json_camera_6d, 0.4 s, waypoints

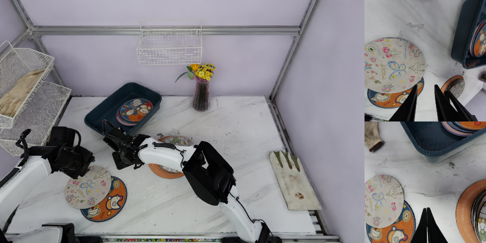R -227 149 848, -36 26 90, 85 -30 43, 0. L -353 162 805, 11 28 95, 46 -86 21, 30. Camera 824, 0 -64 -76
{"right": {"position": [-0.227, 0.149, 0.848], "rotation": [-0.383, -0.917, 0.114, 0.851, -0.302, 0.430], "gripper": 0.000}, "left": {"position": [-0.353, 0.162, 0.805], "rotation": [-0.882, -0.416, 0.223, 0.459, -0.864, 0.205], "gripper": 0.030}}

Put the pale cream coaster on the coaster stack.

{"right": {"position": [-0.278, 0.174, 0.859], "rotation": [-0.384, -0.919, 0.085, 0.876, -0.333, 0.349], "gripper": 0.000}, "left": {"position": [-0.376, 0.217, 0.781], "rotation": [-0.826, -0.461, 0.324, 0.541, -0.810, 0.226], "gripper": 0.030}}
